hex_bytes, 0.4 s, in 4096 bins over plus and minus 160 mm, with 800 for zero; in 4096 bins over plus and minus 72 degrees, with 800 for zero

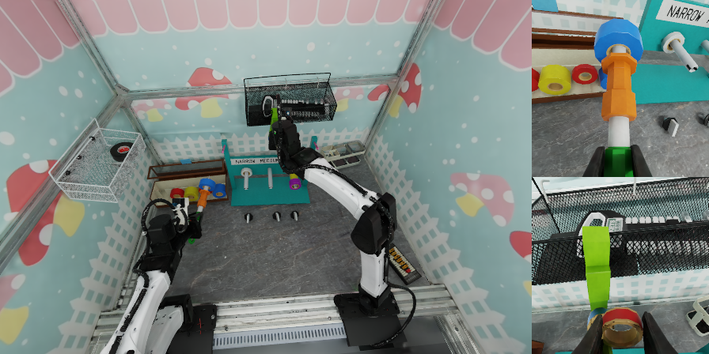R 52 496 631, -3 26 97, 100 7 1, 32. L -262 680 381, 20 44 88, 97 -20 -12, 21. Camera 852, -1 77 64, 100 1 0

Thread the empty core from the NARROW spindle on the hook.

84D8047FD806841839C3D800800800800800800FFF
